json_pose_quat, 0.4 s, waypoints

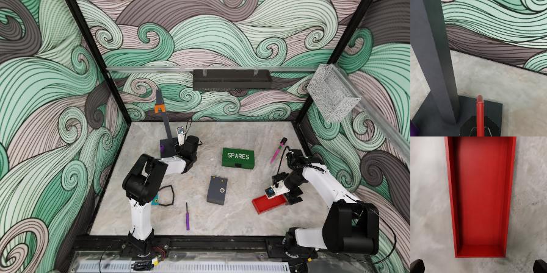R 204 -293 82, -4 12 -99, 94 34 0, 93. L 495 189 126, 88 37 -28, 39 -92 2, 5. Camera -123 49 879, 64 1 -77, 0 -100 0
{"right": {"position": [0.204, -0.293, 0.082], "rotation": [0.051, -0.574, -0.817, -0.038], "gripper": 0.093}, "left": {"position": [0.495, 0.189, 0.126], "rotation": [0.112, -0.784, -0.165, -0.588], "gripper": 0.005}}

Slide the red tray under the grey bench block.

{"right": {"rotation": [0.054, -0.575, -0.815, -0.040]}, "left": {"position": [0.492, 0.190, 0.121], "rotation": [0.121, -0.791, -0.160, -0.578], "gripper": 0.000}}
